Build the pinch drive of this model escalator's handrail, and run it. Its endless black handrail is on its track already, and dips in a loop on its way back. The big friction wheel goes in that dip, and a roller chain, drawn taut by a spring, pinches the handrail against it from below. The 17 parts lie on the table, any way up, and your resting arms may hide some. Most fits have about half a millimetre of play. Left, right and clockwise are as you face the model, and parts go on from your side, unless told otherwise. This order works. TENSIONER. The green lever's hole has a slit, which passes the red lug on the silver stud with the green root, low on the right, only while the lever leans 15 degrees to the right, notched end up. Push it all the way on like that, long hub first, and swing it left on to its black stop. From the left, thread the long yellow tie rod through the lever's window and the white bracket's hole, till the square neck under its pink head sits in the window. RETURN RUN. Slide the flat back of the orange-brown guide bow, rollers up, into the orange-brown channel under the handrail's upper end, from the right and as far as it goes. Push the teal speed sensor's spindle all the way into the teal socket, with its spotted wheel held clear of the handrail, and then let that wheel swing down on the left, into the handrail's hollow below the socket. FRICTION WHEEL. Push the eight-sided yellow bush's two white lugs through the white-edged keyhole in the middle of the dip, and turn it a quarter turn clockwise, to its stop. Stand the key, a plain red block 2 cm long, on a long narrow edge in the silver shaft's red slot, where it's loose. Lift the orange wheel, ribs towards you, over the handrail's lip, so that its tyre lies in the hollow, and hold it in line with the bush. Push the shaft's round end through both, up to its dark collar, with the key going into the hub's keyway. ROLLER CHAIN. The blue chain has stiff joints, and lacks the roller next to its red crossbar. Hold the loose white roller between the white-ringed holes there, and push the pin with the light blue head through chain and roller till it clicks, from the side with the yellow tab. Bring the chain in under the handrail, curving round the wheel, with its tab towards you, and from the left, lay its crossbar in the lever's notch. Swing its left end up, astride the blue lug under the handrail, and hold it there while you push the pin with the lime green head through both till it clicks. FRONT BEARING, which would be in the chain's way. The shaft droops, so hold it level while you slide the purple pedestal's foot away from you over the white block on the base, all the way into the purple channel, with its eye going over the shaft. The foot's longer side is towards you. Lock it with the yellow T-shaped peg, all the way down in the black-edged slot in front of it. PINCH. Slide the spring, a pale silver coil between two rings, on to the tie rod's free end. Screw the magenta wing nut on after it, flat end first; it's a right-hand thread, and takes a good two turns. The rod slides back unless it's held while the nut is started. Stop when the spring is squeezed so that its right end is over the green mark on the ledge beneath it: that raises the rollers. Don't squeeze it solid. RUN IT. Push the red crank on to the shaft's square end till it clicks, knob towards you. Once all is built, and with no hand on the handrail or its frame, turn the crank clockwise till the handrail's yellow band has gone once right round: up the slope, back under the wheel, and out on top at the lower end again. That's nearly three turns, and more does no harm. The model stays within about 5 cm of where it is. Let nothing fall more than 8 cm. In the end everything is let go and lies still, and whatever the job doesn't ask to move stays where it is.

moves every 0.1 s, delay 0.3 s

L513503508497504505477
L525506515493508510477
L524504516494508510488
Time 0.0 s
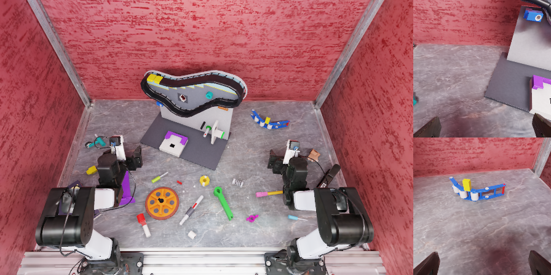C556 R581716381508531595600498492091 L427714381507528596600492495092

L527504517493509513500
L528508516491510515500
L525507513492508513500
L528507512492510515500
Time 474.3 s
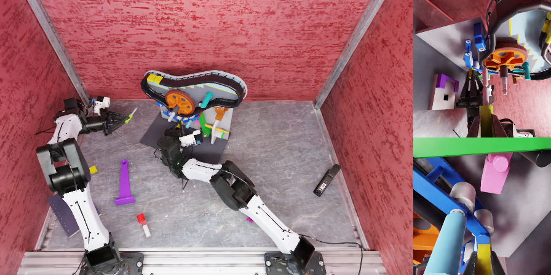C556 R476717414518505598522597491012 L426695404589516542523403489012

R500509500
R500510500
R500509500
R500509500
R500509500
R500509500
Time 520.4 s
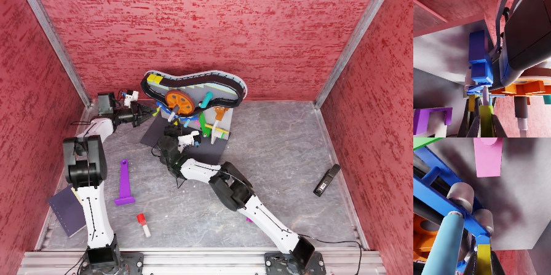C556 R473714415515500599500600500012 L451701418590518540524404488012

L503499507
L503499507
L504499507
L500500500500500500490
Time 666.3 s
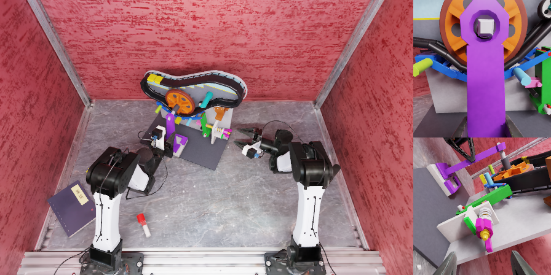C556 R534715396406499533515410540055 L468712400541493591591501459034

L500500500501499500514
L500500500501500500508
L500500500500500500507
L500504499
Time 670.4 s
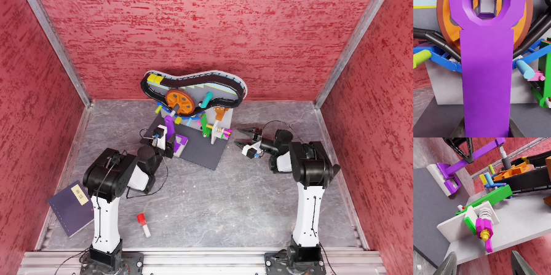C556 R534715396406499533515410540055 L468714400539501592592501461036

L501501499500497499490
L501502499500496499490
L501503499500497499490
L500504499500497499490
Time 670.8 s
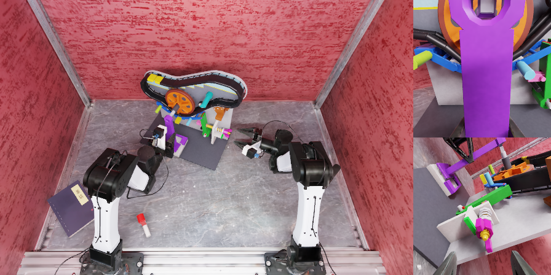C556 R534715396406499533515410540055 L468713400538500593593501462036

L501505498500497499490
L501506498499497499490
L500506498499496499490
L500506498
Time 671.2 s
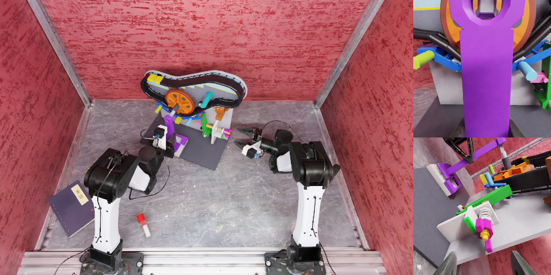C556 R534715396406499533515410540055 L468713400535500594594501465036

L500507498
L500506498
L501506498
L501506498
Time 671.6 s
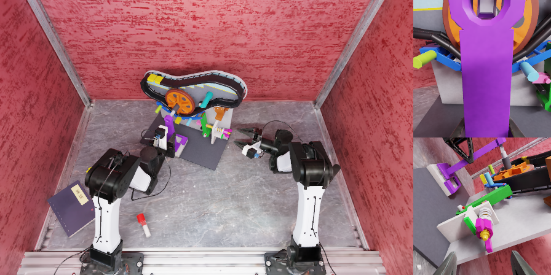C556 R534715396406499533515410540055 L468713400533500594594501467036

L501506498
L500506498
L500506498
L500507499
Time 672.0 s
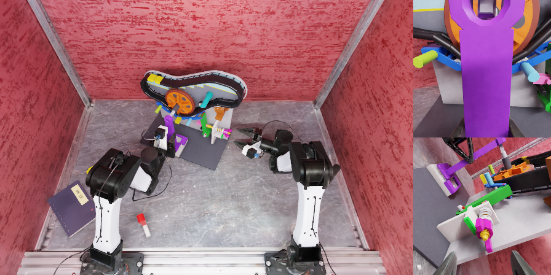C556 R534715396406499533515410540055 L468713400531499595595501469036

L501508500
L501508500497501501490
L501508500497501501490
L500508500497501501490
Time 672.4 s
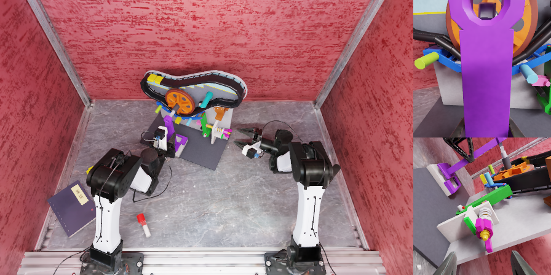C556 R534715396406499533515410540055 L468713400531497595595501469036

L500508500497501501490
L500508500497500501490
L500508500
L500508500
L500508500
L500507500
L500507500
L500507500
L500507500
L500507500
L500507500
L500506500
L500505500
L500502500
L500501500
hold
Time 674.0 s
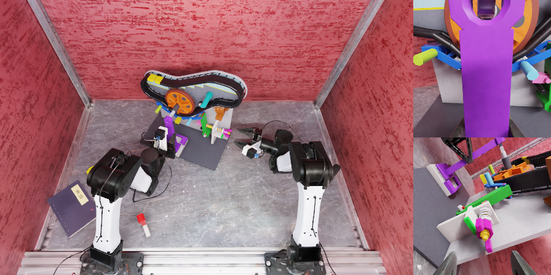C556 R534715396406499533515410540055 L468714400531499595595500469036

hold
L498503502
L496505503499500501490
L496504503
L497505502
L498505501
L499505501
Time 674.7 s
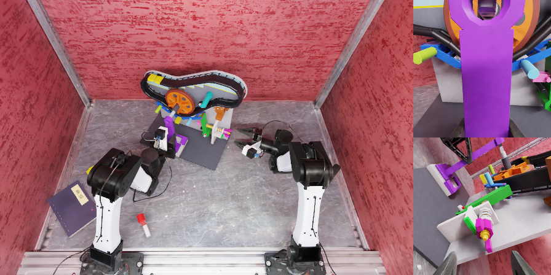C556 R534715396406499533515410540055 L468714400532499595595500469036

L498505501
L499505502
L500505502
L500505502
L500505501
L500505501
L501505501
L501505502
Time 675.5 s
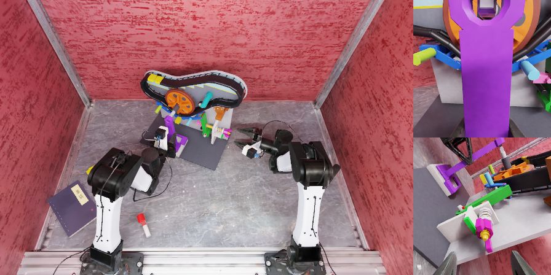C556 R534715396406499533515410540055 L468714400532499595595500468036

L501504502
L501504502
L501503502
L501503502
L501503501
L501503502
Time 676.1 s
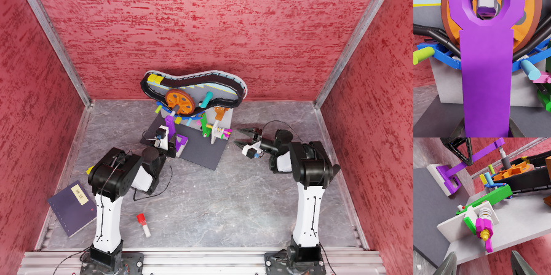C556 R534715396406499533515410540055 L469715401532499595595501468036

L501503502
L501502503
L501503502499501500490
L501502502
L501502501
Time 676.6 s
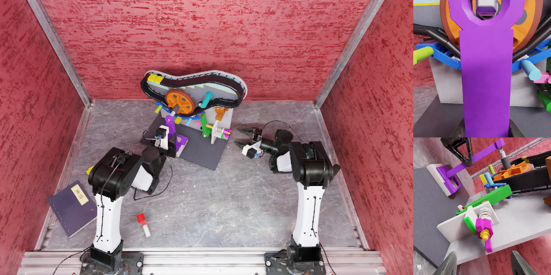C556 R534715396406499533515410540055 L469715401532500595595500468036

L502502501
L503502502
L503502502
L503502502
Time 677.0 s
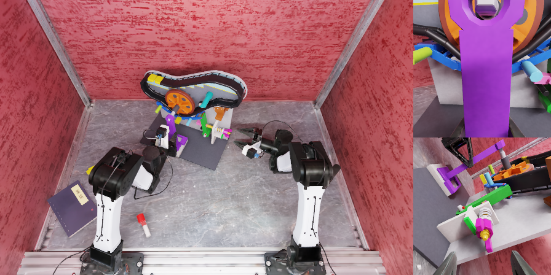C556 R534715396406499533515410540055 L469715402532500595595500468036

L502502501
L501501501
L501501501
L500501502
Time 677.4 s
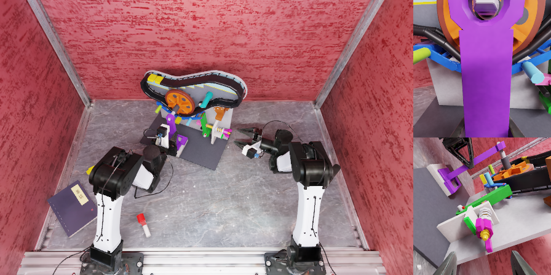C556 R534715396406499533515410540055 L469715403532500595595501468036

hold
hold
hold
hold
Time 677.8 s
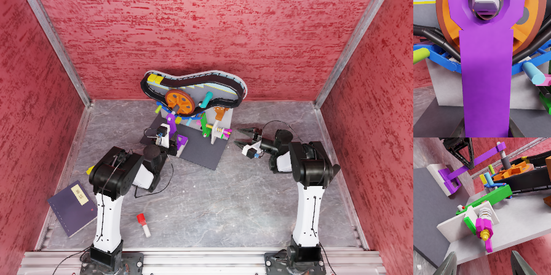C556 R534715396406499533515410540055 L469715403532500595595501468036

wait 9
L501501500
L501501501
hold
L500501502
L501501502
L501501502
hold
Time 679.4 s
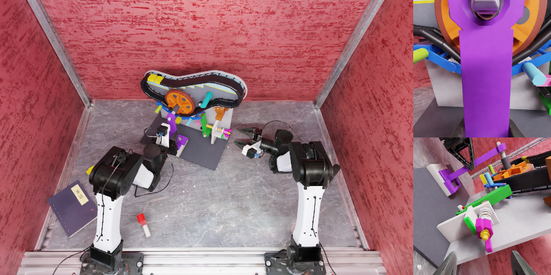C556 R534715396406499533515410540055 L470715404533500595595501467036

hold
L500501501
L500501502
L500501502
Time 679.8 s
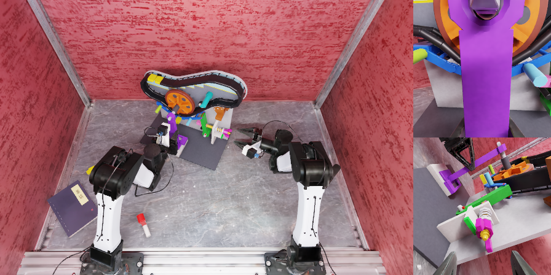C556 R534715396406499533515410540055 L470715404533500594594501467036

L500501502
hold
L500501502
L500501502
L500501503
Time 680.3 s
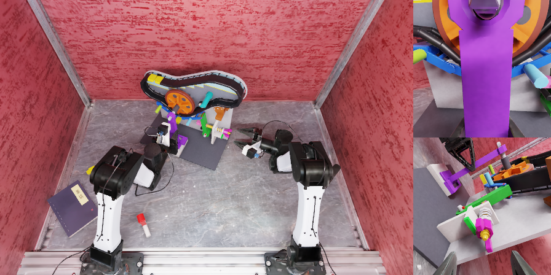C556 R534715396406499533515410540055 L470715405533500594594501467036

L501500503
L501500504
L502499505501500500490
L502498507
L503497507
L502497506
L502497506
L502497505
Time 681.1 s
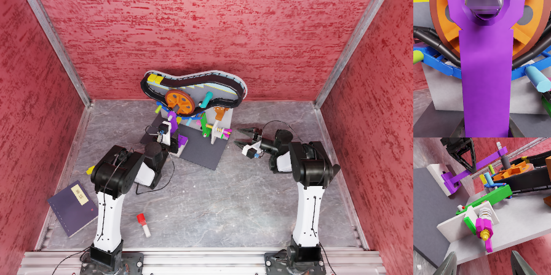C556 R534715396406499533515410540055 L471715406533500594594500467036

L502497504
L501497504
L502497505
L502497505
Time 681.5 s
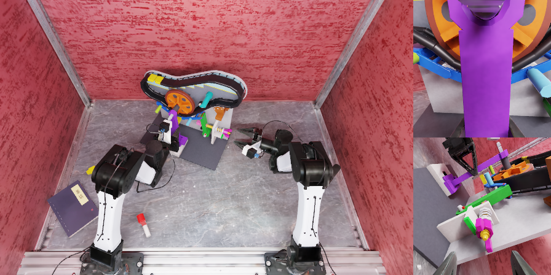C556 R534715396406499533515410540055 L471715408533500594594501467036

L500500500500500500490
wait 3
L500500500500500500514
L500500500500500500513
L500500500500500500512
hold
L498498501
L498498501
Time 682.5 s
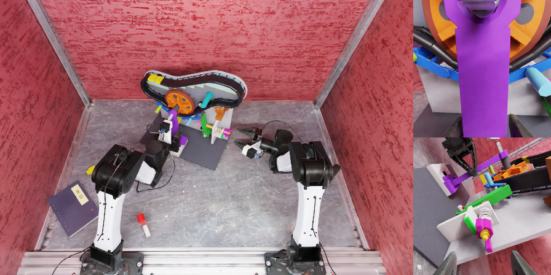C556 R534715396406499533515410540055 L472715408534500594594500466047

L498499501
L499499501
L499499500
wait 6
L495498486
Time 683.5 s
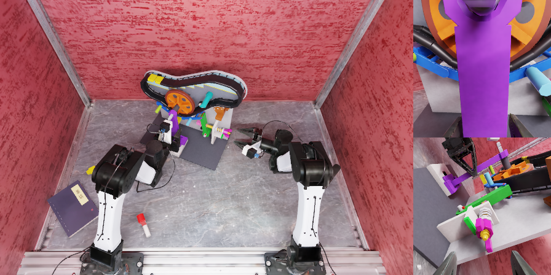C556 R534715396406499533515410540055 L472715408534501594594500466047

L490498472
L490497473
L480473483501498502518
L470451493502496504518
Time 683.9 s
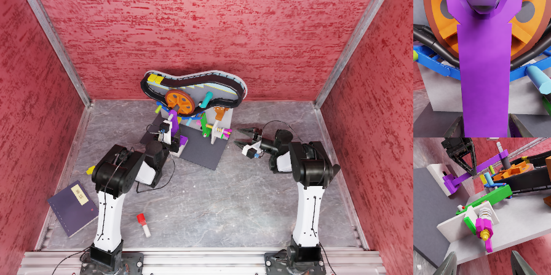C556 R534715396406499533515410540055 L471717406534502594594500466047

L462447495499496508509
L458458498495495511500
L462489502486496516500
L467512505480496519500
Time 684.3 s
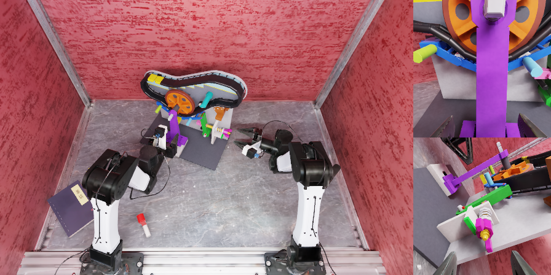C556 R534715396406499533515410540055 L465711400531503595595502469064

L467522509477497521500
L466521510477497521500
L464520508477497521500
L464517505477497521500
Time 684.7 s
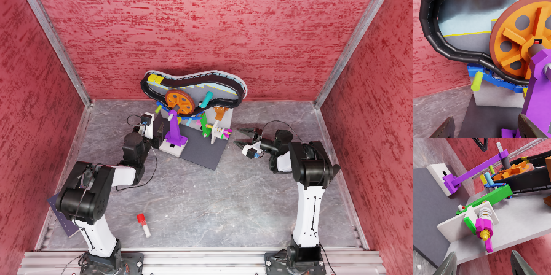C556 R534715396406499533515410540055 L453700402523510597597510476064

L464517500476498520500
L462517498476498520500
L461519494475499520500
L460521491474499519500
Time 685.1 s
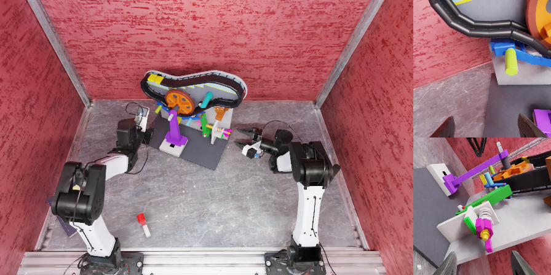C556 R534715396406499533515410540055 L440706408513535593594525478064

L461525487472500519500
L461528483470501518500
L462527478469502517500
L462524474469503516500
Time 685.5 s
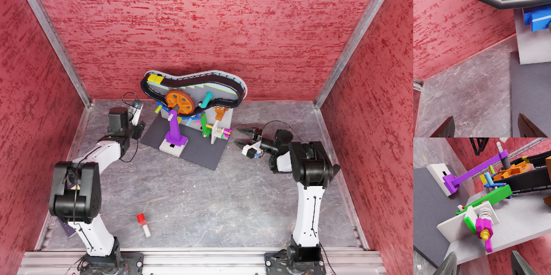C556 R534715396406499533515410540055 L429706410502553585590536475064

L463520469469504514500
L464519466469505513500
L466516462468505512500
L468515459468506511500
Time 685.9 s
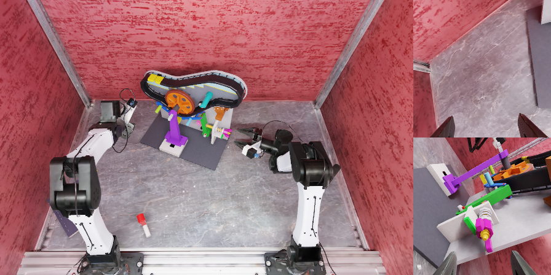C556 R534715396406499533515410540055 L418710408493569572584542467064

L471513455467507509500
L472511451467508507500
L474509448466508506500
L476508446466508504500
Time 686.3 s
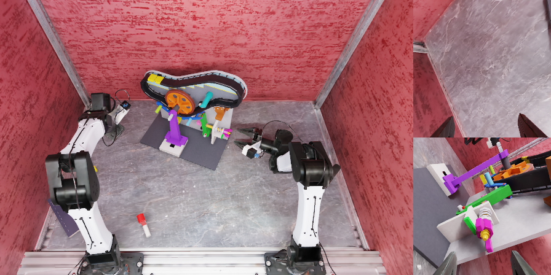C556 R534715396406499533515410540055 L407712403485583553578543454064

L480508445465509503500
L483508444465509501500
L487514445465510499500
L491520447466509498500
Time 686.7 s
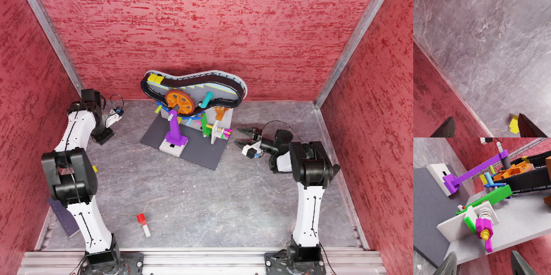C556 R534715396406499533515410540055 L398712393481593531572535440064

L495524453470508497500
L498523460475507497500
L499518467480505497500
L498514473485504497500
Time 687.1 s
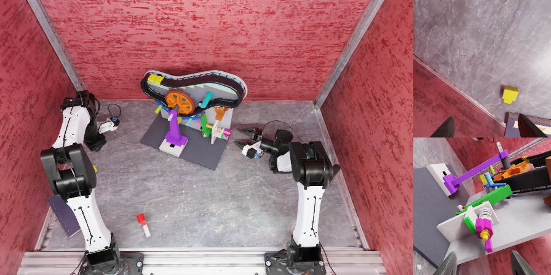C556 R534715396406499533515410540055 L391716382480598505566517427064

L499513476488502497500
L499513478490501497500
L500513479491501497500
L500513481492501498500
